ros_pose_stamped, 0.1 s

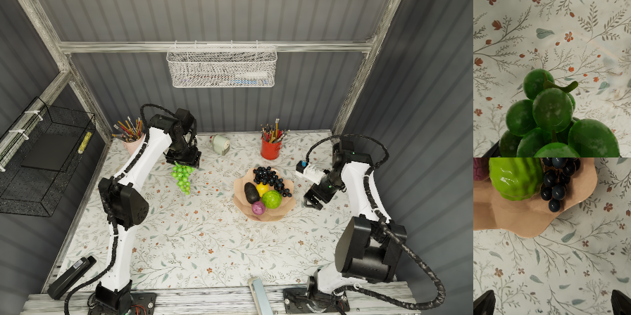R 297 -335 148, 18 22 -96, 74 -67 -2, 96. L 436 117 160, 14 -10 -98, -27 -96 6, 72. Camera -123 -59 878, 63 -1 -77, -3 -100 -1
right_pose: {position: {x: 0.2972, y: -0.3350, z: 0.1480}, orientation: {x: -0.906, y: -0.398, z: -0.127, w: 0.066}}
right_gripper: {position: 0.0958}
left_pose: {position: {x: 0.4364, y: 0.1175, z: 0.1604}, orientation: {x: 0.987, y: -0.135, z: 0.078, w: 0.039}}
left_gripper: {position: 0.0720}

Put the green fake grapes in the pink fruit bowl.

right_pose: {position: {x: 0.2972, y: -0.3349, z: 0.1483}, orientation: {x: -0.906, y: -0.398, z: -0.127, w: 0.066}}
right_gripper: {position: 0.0967}
left_pose: {position: {x: 0.4036, y: 0.0550, z: 0.1819}, orientation: {x: 0.992, y: -0.053, z: 0.082, w: 0.083}}
left_gripper: {position: 0.0684}
